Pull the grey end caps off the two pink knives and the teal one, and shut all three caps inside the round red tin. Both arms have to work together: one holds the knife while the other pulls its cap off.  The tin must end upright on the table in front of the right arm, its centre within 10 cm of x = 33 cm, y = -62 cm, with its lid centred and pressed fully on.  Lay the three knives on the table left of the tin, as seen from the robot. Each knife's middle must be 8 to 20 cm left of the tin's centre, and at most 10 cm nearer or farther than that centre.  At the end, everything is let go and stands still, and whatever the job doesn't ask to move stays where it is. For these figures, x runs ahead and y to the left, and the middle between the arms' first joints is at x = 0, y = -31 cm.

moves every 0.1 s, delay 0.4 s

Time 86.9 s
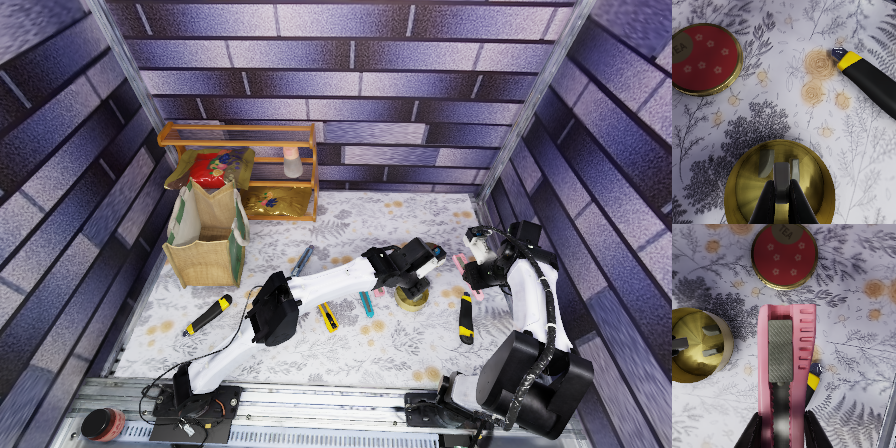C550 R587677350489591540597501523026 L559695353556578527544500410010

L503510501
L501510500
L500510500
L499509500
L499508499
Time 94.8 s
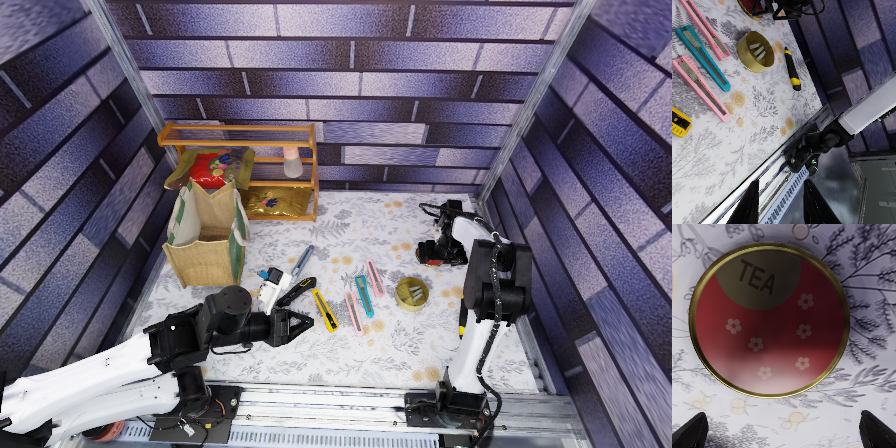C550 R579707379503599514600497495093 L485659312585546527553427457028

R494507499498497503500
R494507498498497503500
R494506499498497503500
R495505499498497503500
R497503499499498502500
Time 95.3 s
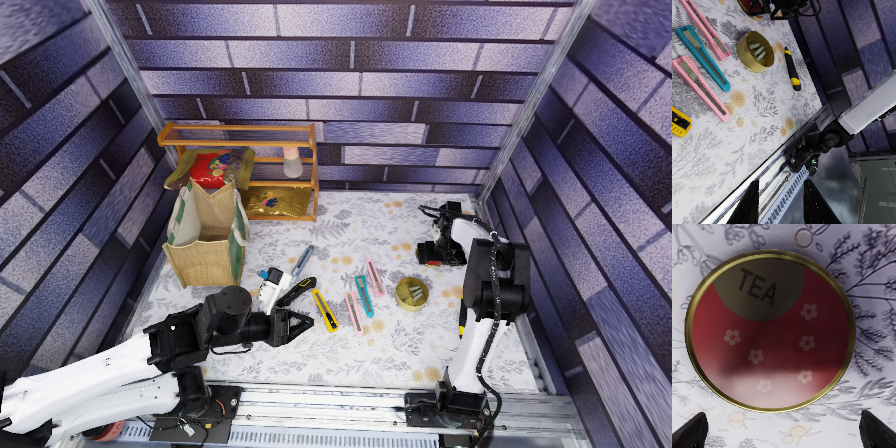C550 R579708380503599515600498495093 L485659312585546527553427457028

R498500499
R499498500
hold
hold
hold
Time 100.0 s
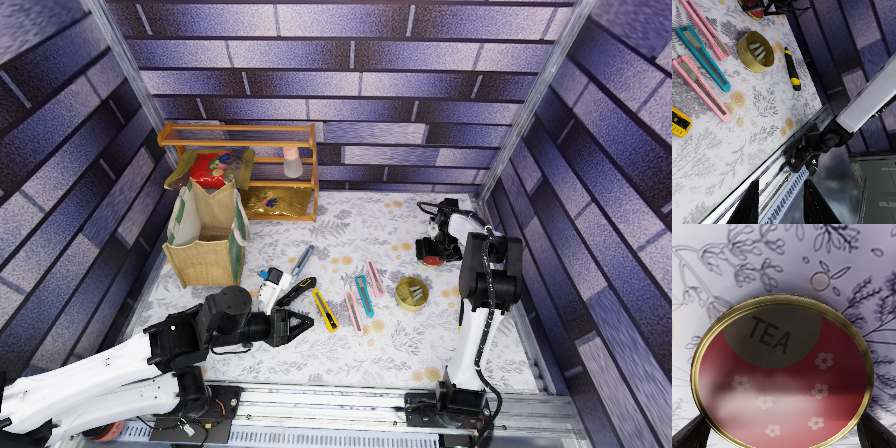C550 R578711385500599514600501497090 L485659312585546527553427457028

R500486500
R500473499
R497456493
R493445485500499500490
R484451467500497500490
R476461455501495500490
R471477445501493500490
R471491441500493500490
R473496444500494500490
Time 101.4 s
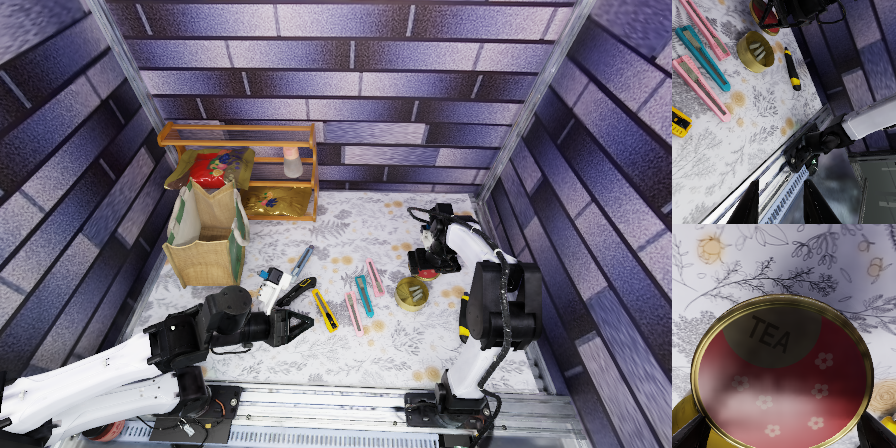C550 R564697361498600509600501508090 L485659312585546527553427457028

R495497487503500499490
R499498493
R501498497
R502498497
R502498497
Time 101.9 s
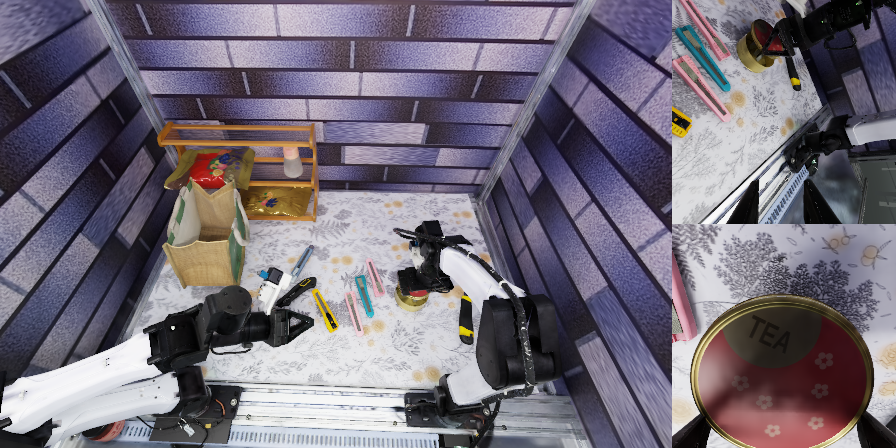C550 R556695349497599511599502514090 L485659312585546527553427457028

R502498497
R501498498
R500498499
hold
hold
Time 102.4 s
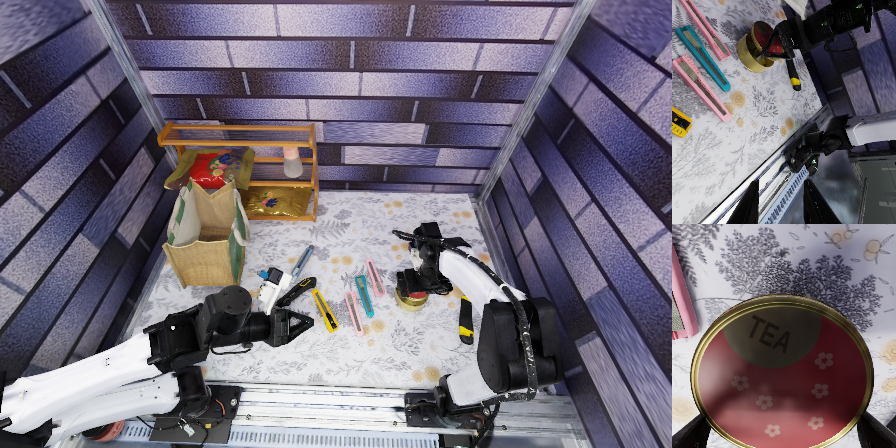C550 R556695348498599512599501513090 L485659312585546527553427457028

hold
hold
hold
R500505500
R500510500
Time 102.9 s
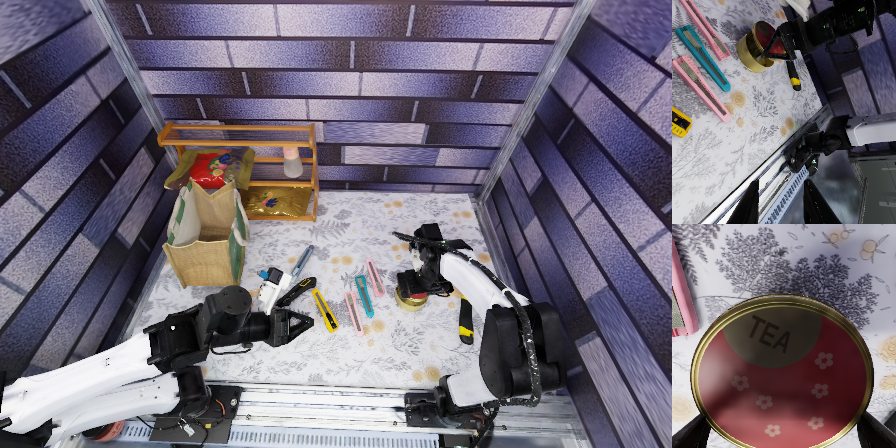C550 R556695348498599513599500513090 L485659312585546527553427457028

R500514500
R500515501
R499514503
R499513503
R499511503
R500511502
R500509501
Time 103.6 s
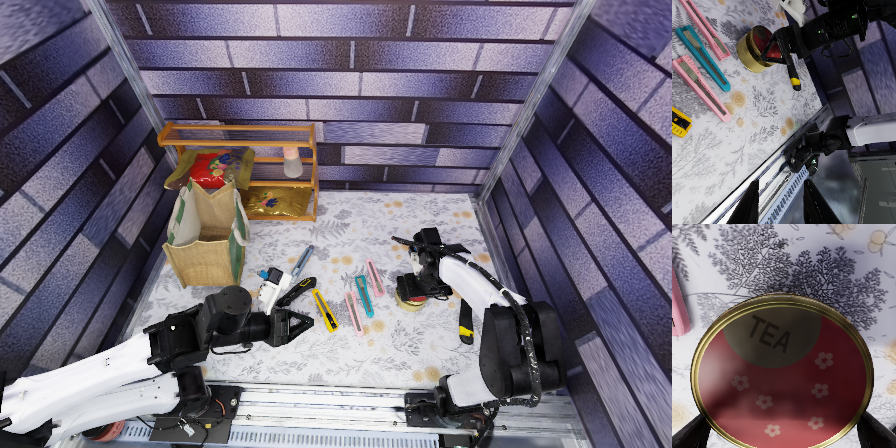C550 R556699347498599513599500513090 L485659312585546527553427457028

R500508501
R500507500
R500506500
R500506499497500500514
R500506499
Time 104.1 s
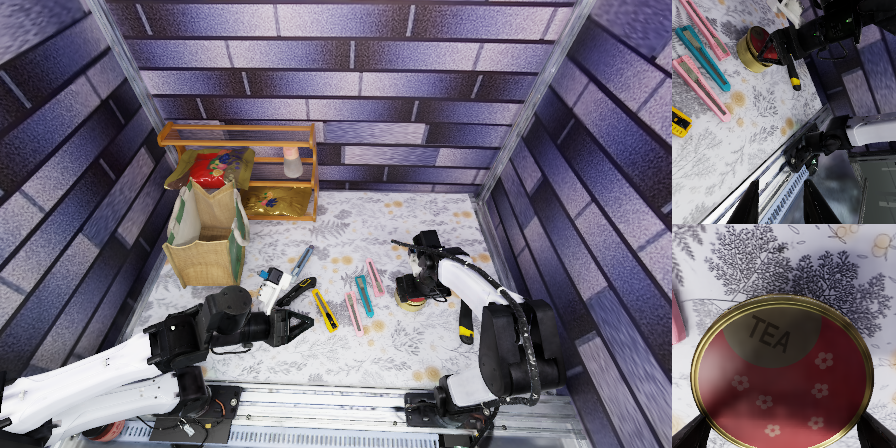C550 R556700348498599515599500513090 L485659312585546527553427457028

R500505499
hold
hold
hold
R500499498
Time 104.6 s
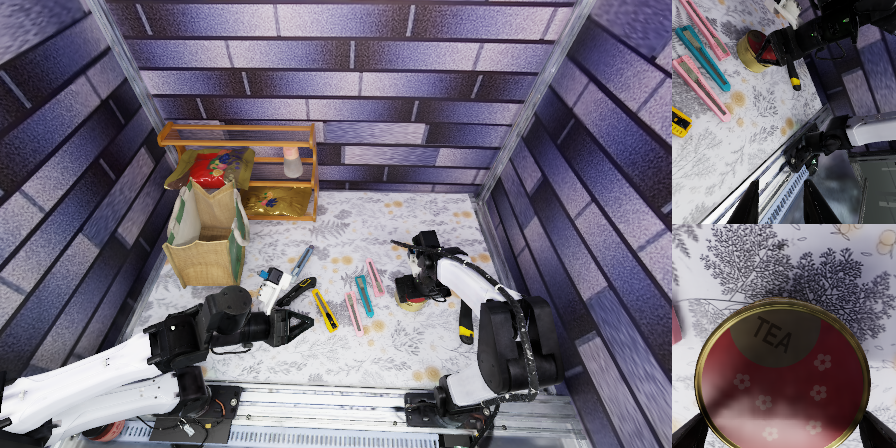C550 R556702348498599513599500513093 L485659312585546527553427457028

R501498496
R501492493
R502487491
R501481491
R501476494
R501477498
R500479500
R500485499
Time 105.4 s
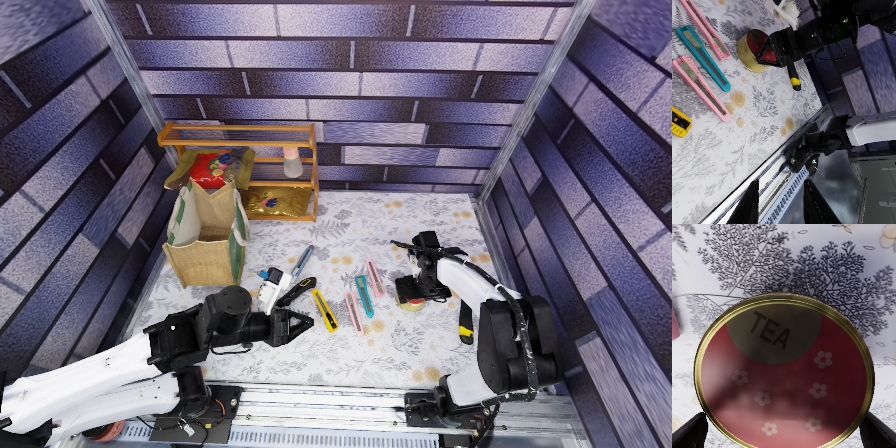C550 R556701347498599512599500513093 L485659312585546527553427457028

R500488499
R500490500
R500490501
R500489502503500501500
R500489502503500501500
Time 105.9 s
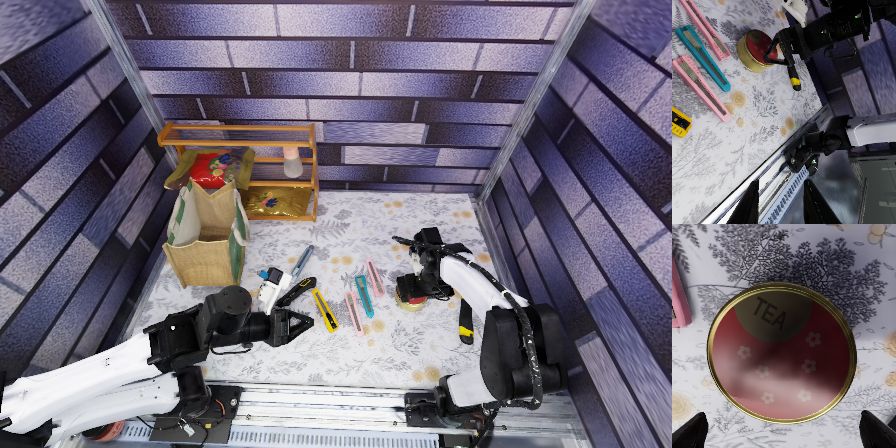C550 R556697346498599511599500513093 L485659312585546527553427457028

R500491502503500501500
R500495502
hold
hold
hold
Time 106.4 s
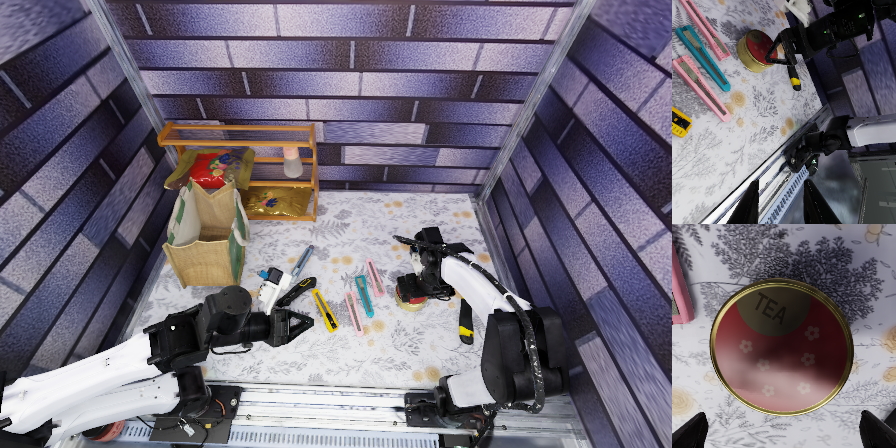C550 R556695345498599512599500513093 L485659312585546527553427457028

R499499506497500500486
R498500511494500499486
R496502518490500498470
R496506518487500498477
R497512511488500498482
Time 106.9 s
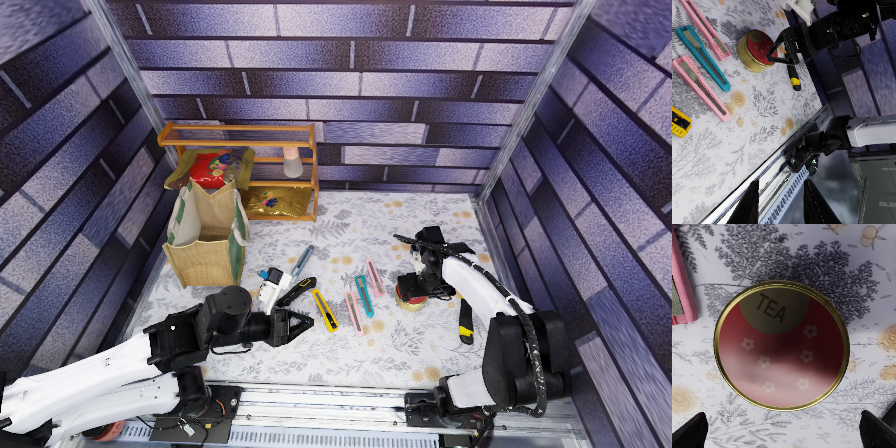C550 R556694346498599513599500513087 L485659312585546527553427457028

R499516504490500498494
R500519496492500499500
R501520495494500499500
R501519496496500499500
R500521496497500499500
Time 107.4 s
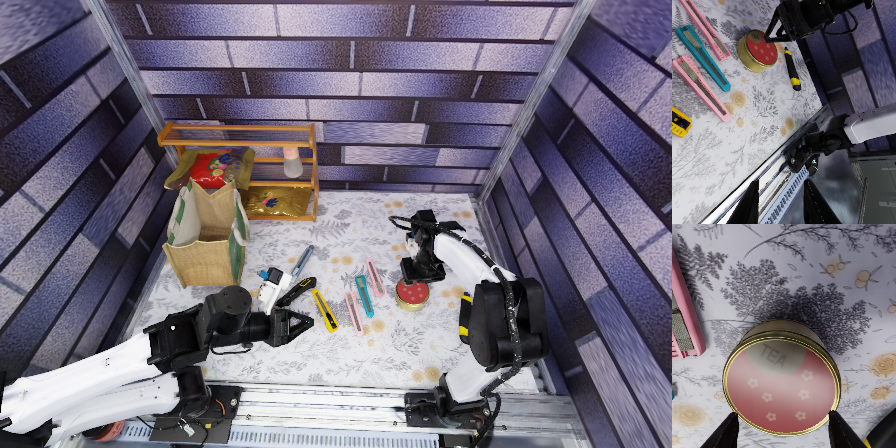C550 R555693355499600506599500513054 L485659312585546527553427457028

R500524495497500499500
R501526495496500499500
R501526495496500499500
R501525496497500499500
R501525495
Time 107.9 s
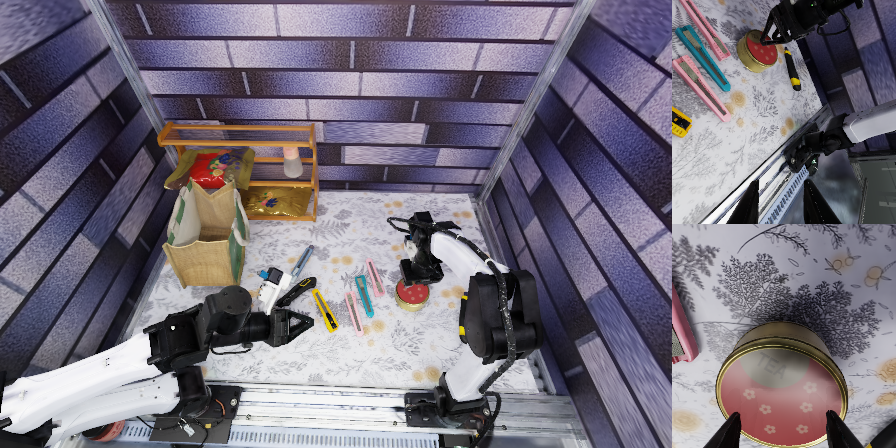C550 R555698355499600503599500513052 L485659312585546527553427457028

R501525495
R501527493496500499500
R501529493496500499500
R501530493496500499500
R502531493496500499500
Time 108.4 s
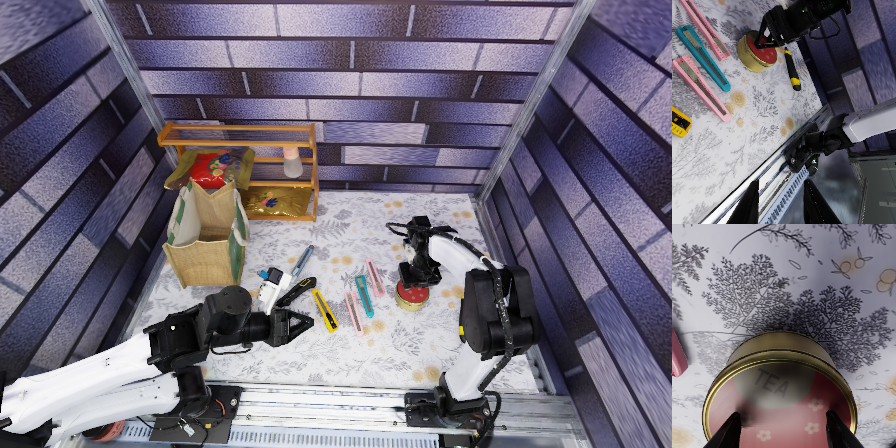C550 R555701355499600503599500513052 L485659312585546527553427457028

R501530493496500499500
R501531493495500499500
R501532492495500499500
R502533493495500499500
R501533492495500499500
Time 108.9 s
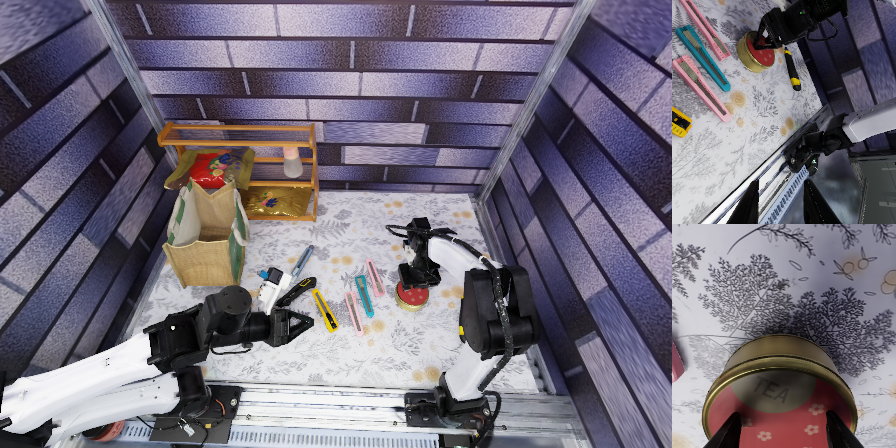C550 R555702355499600503599500513052 L485659312585546527553427457028

R501534492495500499500
R501534492495500499500
R501535492495500499500
R500500500500500500500
hold
R500500500
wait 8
R500490497
R500479495
R503466489503500500505
R506456482506500501505
R512456472512500502521
R515463464517500503518
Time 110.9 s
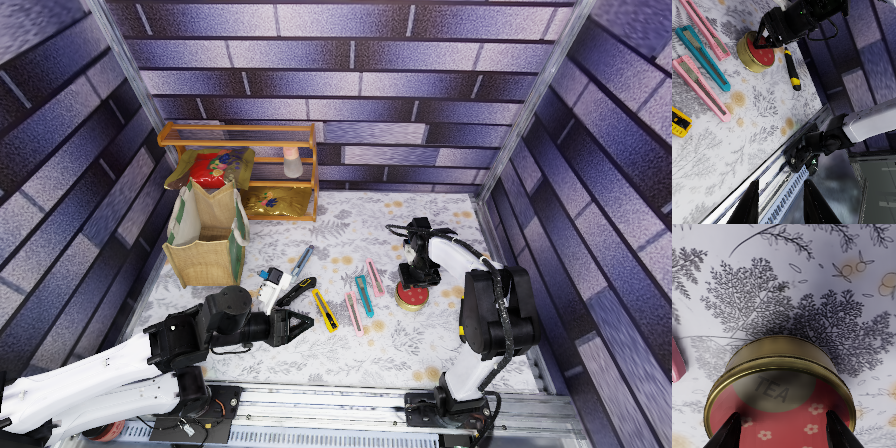C550 R555702355499600504599500513052 L485659312585546527553427457028

R519475460517500503523
R517481464517499503514
R512487478514498502513
R507493485510498502506
R503499494505498501500
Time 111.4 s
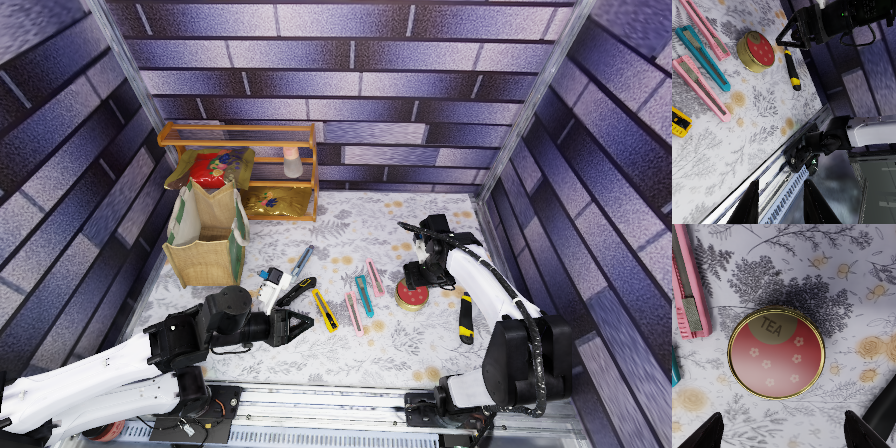C550 R559684345497597523599500512080 L485659312585546527553427457028

R501503498502498501500
R500505500
R500505500
R500505500
R500505501
